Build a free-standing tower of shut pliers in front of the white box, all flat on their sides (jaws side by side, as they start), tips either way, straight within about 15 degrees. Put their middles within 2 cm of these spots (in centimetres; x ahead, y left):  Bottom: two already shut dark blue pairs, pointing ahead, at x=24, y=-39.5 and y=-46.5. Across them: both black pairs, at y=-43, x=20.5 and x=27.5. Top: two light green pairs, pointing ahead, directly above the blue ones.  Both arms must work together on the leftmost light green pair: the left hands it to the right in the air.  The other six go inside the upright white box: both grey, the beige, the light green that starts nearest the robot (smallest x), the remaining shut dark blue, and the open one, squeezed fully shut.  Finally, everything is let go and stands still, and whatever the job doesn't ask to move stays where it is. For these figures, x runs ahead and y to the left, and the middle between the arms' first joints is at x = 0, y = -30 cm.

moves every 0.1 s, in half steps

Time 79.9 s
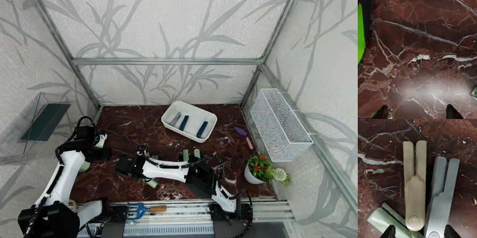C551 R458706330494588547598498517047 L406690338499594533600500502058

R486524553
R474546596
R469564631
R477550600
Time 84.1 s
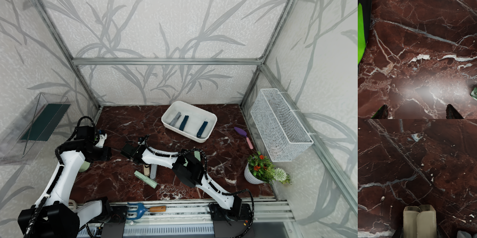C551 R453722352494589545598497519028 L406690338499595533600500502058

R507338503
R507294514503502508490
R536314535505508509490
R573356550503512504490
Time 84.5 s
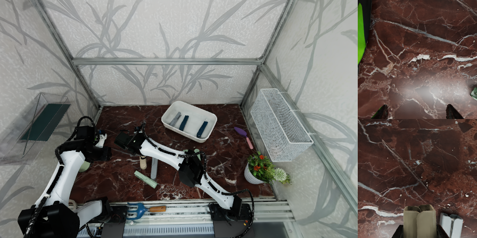C551 R452699355493588547599499517028 L406690338499595533600500502058

R620416575497516496490
R632420594500518500490
R629416601506518510490
R614410605513516519490
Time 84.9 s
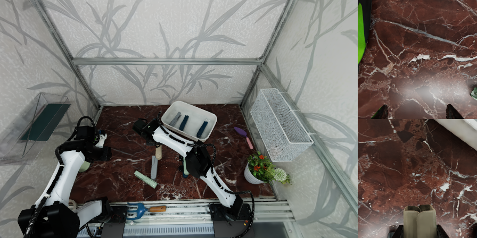C551 R477701370510591540599488504028 L406690338499595533600500502058

R601414604516514523490
R589420607519512525490
R585428609520510523490
R586430607519510520490
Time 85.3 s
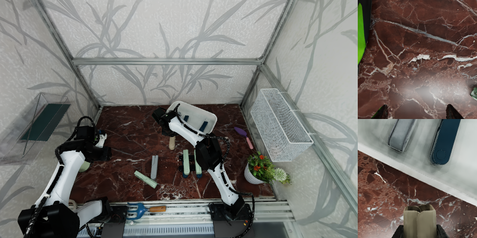C551 R496702385513592538599489492028 L406690338499595533600500502058

R586424607522510519490
R586420607523510517490
R583422608521510517490
R580428611522510515490
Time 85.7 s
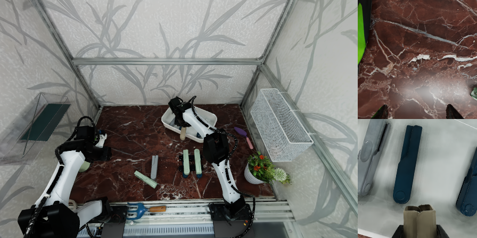C551 R514699401513591540598494482028 L406690338499595533600500502058

R581452605517510510490
R586474594510510507490
R577496581508508506490
R568508572510506507490
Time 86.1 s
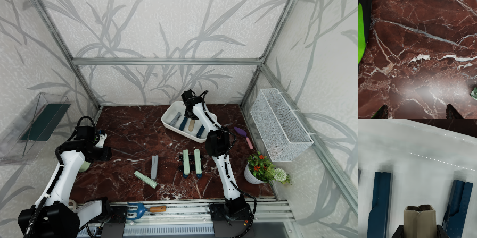C551 R530703416516591539596495472028 L406690338499595533600500502058

R546536553511502505490
R523554549514500507490
R504552544519498507490
R487534545523496509490
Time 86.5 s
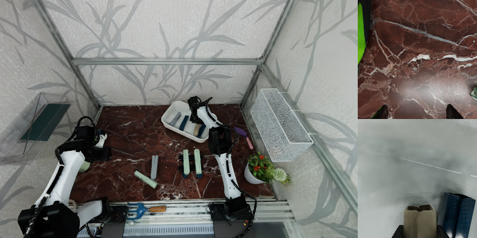C551 R539719417519592533595491469028 L406690338499595533600500502058

R481508549528496511490
R482502542524496509490
R484490534520496509490
R483486521514496509490
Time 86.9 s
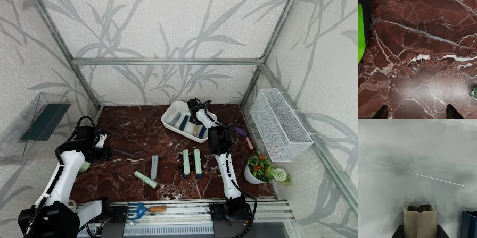C551 R538722421519590540595494469028 L406690338499595533600500502058

R484486515509496509490
R484486515509496509490
R486486515509496509490
R484486515509496509490
R484486515507496508490
R485486513507496508490
R487486514507496508514
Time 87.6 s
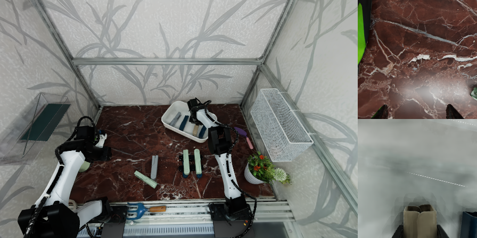C551 R538722421519589541595494469028 L406690338499595533600500502058

R485486513507496508513
R485426513507496508512
R489358515509498504500
R476314495512496503500
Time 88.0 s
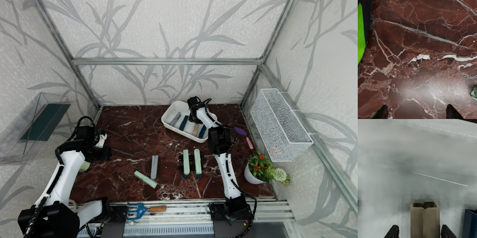C551 R536716423515590542595498470041 L406690338499595533600500502058

R465308461510494502500
R441370396497492501500
R414396364496490500500
R400414353503490504531
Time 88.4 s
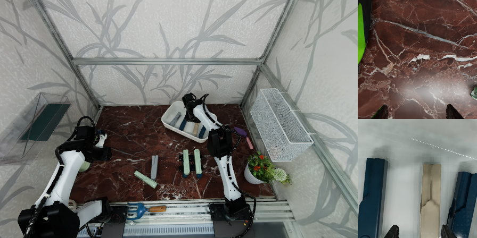C551 R526705407514592536597494477048 L406690338499595533600500502058

R397422367513492506531
R406432382516494508515
R410438395518498509500
R410438400519500511500
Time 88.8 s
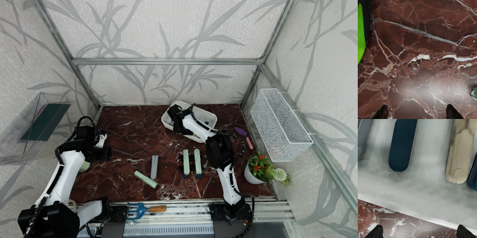C551 R509704383511594533599493487071 L406690338499595533600500502058

R412438396517500510500
R413436394516500512500
R415436395516500512500
R422436394513502510500
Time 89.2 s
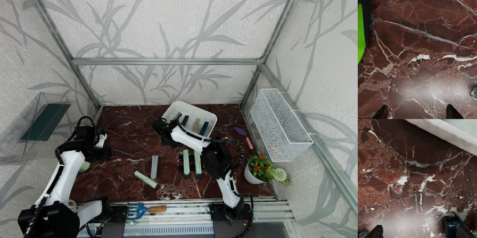C551 R493704364508594534600494494071 L406690338499595533600500502058

R425436393511502510500
R429436393509502509500
R431434394509502509500
R428434399511502510500
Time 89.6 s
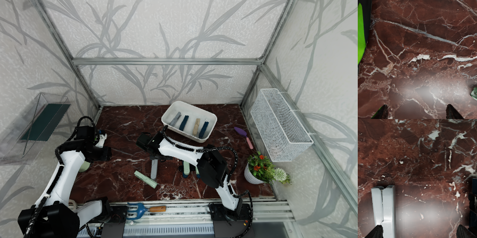C551 R479702344505594533600495499071 L406690338499595533600500502058

R427444401509502509500
R434472406506502505500
R442498413504504502500
R469522448504506500500
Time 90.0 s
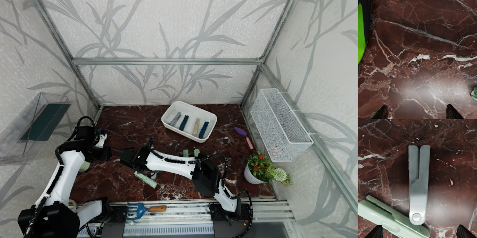C551 R466702326502594533600497504071 L406690338499595533600500502058

R490530480506508501500
R500510504509508504500
R501492516510508507500
R496478518509506509500
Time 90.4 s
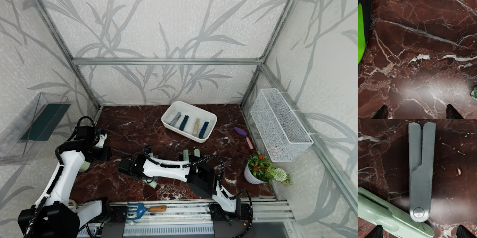C551 R466708323504595532600495503071 L406690338499595533600500502058

R499474517510506507500
R501472516508506506500
R502472514509506504500
R503474512507504503500
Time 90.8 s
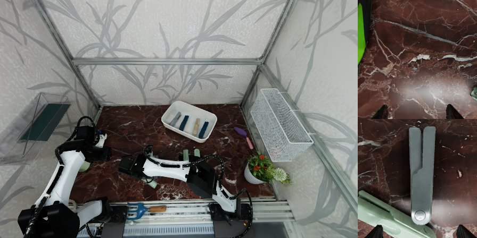C551 R466708324504594534600496502071 L406690338499595533600500502058

R500474509506502505500
R497476505505502504500
R496478503504500506500
R497480501
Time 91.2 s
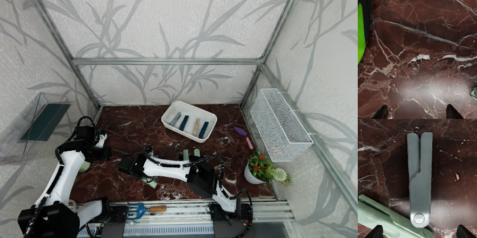C551 R466707325503593536600496501071 L406690338499595533600500502058

R496482500
R498490499
hold
R501506498
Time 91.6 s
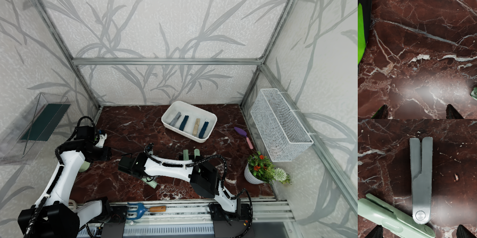C551 R466704325501593537600498501071 L406690338499595533600500502058

R501508498
R501508498
R501506498
R501508498
R501506498
R501506498
R501506498
R501506498
R500506500
R500504500
hold
R501518516
R502534532
R504560562
R504580584498498499500
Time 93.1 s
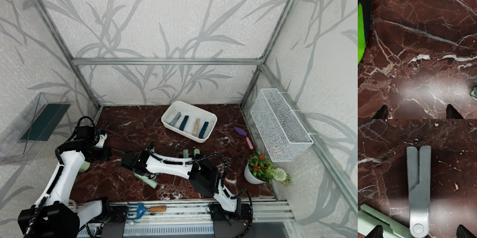C551 R467708331502593537600498500071 L406690338499595533600500502058

R499568564
R493546532498494499500
R487518505497494501500
R482508491498494504500
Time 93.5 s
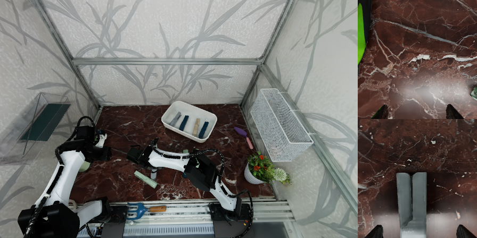C551 R469714339503593537600497499071 L406690338499595533600500502058

R487530500
R489550510
R493564514
R497568516
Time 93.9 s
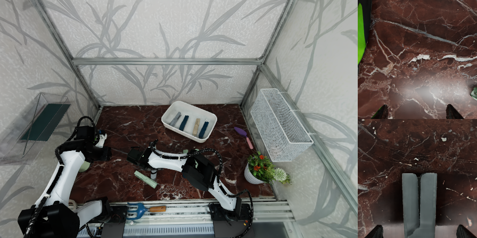C551 R467720339501593537600498502071 L406690338499595533600500502058

R498546513
R498524510
R497512505
R499510502
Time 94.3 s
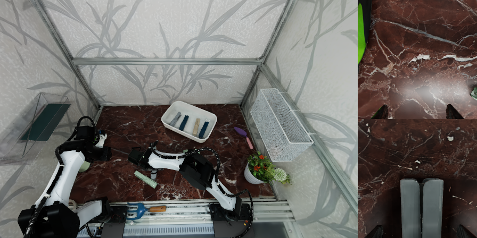C551 R467723340501593537600498502071 L406690338499595533600500502058

R500510500
R502510501
R504510502497500496460
R504508502499500497460
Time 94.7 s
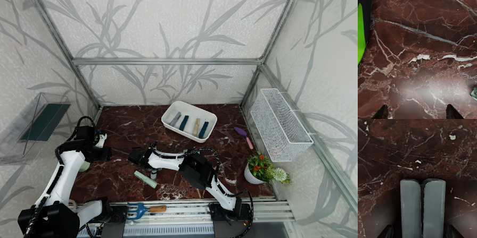C551 R467724341501593536600498502042 L406690338499595533600500502058

R502502501498500499460
R498496499500500500469
R498496499500500500471
R498496499500500500472
